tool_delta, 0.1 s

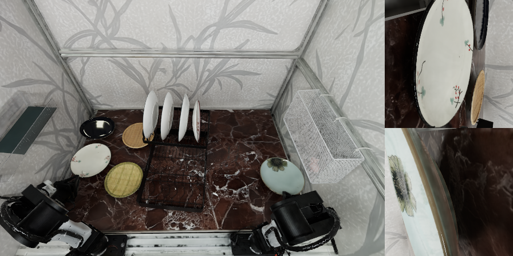R 425 846 305, -1 54 84, -1 84 -54, 6. L -513 820 362, 5 42 91, 9 -91 41, 18. Camera 887, 1 78 63, 100 -1 0

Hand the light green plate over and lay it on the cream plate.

R485473490504499499494 L476479489510493491501
